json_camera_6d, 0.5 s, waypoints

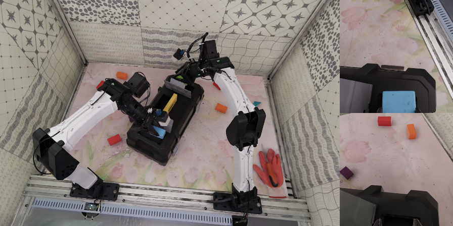R 33 -172 891, -76 4 65, 38 -79 49, 29. L -48 66 750, 61 62 49, -40 78 -48, 28. Camera 934, 2 -50 -86
{"right": {"position": [0.033, -0.172, 0.891], "rotation": [-0.533, -0.618, -0.578, 0.378, -0.785, 0.490], "gripper": 0.029}, "left": {"position": [-0.048, 0.066, 0.750], "rotation": [0.684, -0.099, -0.723, -0.399, 0.779, -0.484], "gripper": 0.028}}

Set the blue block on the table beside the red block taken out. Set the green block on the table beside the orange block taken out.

{"right": {"position": [0.199, -0.102, 0.877], "rotation": [-0.599, -0.613, -0.515, 0.374, -0.783, 0.497], "gripper": 0.017}, "left": {"position": [-0.217, -0.015, 0.805], "rotation": [0.735, -0.374, -0.565, 0.041, 0.857, -0.513], "gripper": 0.016}}
